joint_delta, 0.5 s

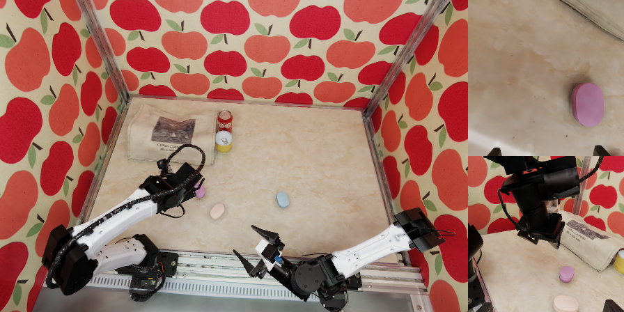R joints 115 53 18 33 60 -5, 27 -14 225, 58 81 -1, 81 -58 12, 77. L joints -38 60 44 -55 -22 -65, 208 218 116, 48 10 -87, 46 -87 15, 62. Camera -182 24 974, 54 1 -84, 6 -100 2

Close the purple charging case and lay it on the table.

R500500500500500500501 L537415513425509544501
